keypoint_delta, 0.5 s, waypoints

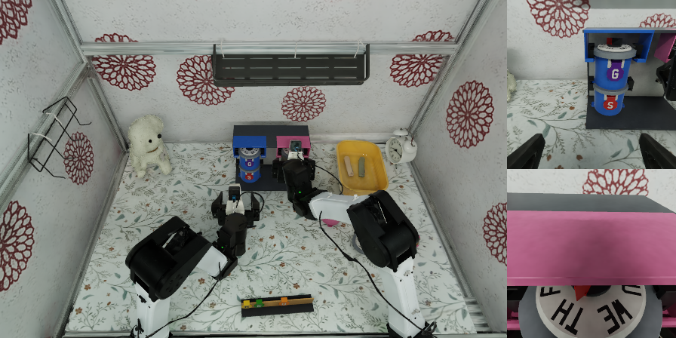R 129 763 675, 2 27 96, 100 -1 -2, 89. L -52 769 532, -1 11 99, 100 0 1, 87. Camera 897, 0 77 64, 100 0 0

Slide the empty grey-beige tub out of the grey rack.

R500501500492505497502504499 L500500500505500500496500500
